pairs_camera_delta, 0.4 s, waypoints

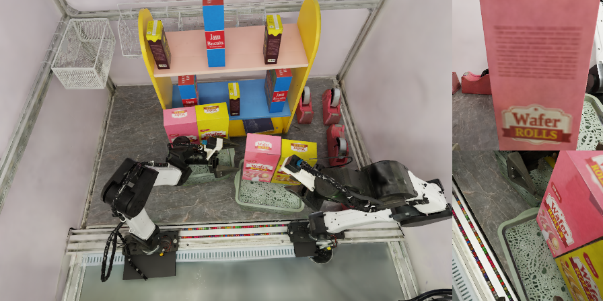R 178 91 690, -57 0 82, 49 -80 35, 31. L 32 23 882, 100 1 -7, -4 88 -47, 90. Camera 992, -2 -47 -88

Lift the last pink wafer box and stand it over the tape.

R: rotation rx=+0.0 ry=+0.1 rz=+0.0 grip=-1 | L: position x=-19 y=+4 z=-11 rotation rx=-0.6 ry=+0.1 rz=-0.3 grip=-1
